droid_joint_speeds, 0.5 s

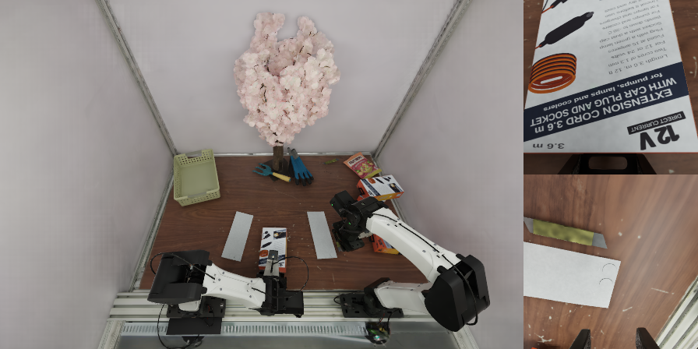R joints 26 74 57 -73 0 99, 180 -219 116, -1 0 -100, -96 -28 1, 35. L joints -93 93 47 -39 -41 -83, 98 39 50, 65 -8 -76, -13 -99 -1, 39. Camera -120 59 887, 64 2 -77, 0 -100 -2

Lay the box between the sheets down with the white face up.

[0.00, 0.00, 0.00, 0.00, 0.00, 0.00, 0.62, -0.02, 0.04, -0.03, 0.06, 0.00, -0.02, 0.60]
